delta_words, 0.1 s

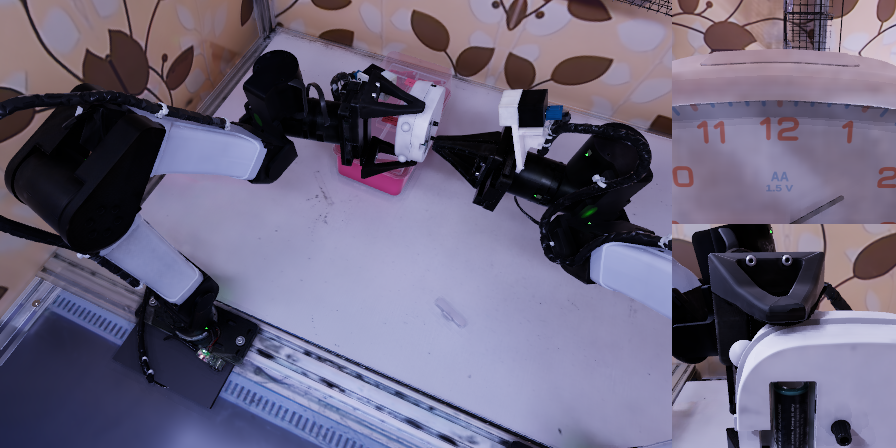R 139 430 374, -91 -5 41, 41 3 91, 0. L 96 430 393, 96 -7 -28, -6 -100 4, 92. Camera 701, 0 86 51, 100 1 0

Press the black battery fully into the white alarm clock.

R left 12 down 3 away 12 cw 1 L right 0 tipaway 0 close 41
